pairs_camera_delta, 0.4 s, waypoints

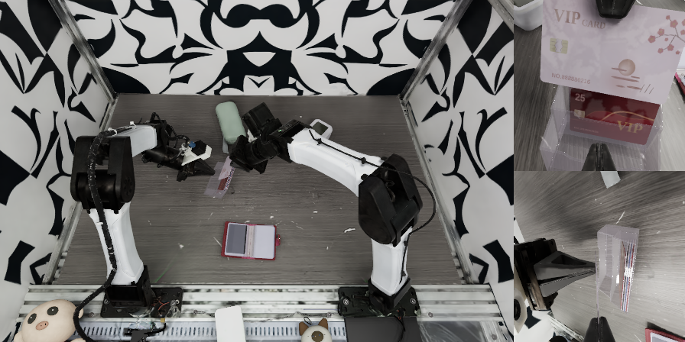R -64 -23 825, -60 25 76, 75 49 43, 0. L -144 3 895, 86 33 40, -8 84 -54, 0. Camera 839, 1 -51 -86

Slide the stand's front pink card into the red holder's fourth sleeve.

R: position x=+14 y=+6 z=-6 rotation rx=-1.9 ry=+1.1 rz=-1.3 grip=-1 | L: position x=+1 y=-6 z=-12 rotation rx=+0.4 ry=-0.4 rz=+0.2
